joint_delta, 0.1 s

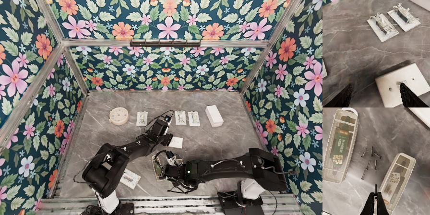R joints 75 96 55 -37 19 48, 137 -11 53, 37 10 -92, 40 -91 6, 5. L joints -41 100 53 3 -5 -2, 354 24 90, 61 -40 -69, -59 -81 -5, 72. Camera -108 106 923, 61 -8 -79, -11 -99 2

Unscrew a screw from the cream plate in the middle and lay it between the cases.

R523528449621578589495 L499544631280537563458
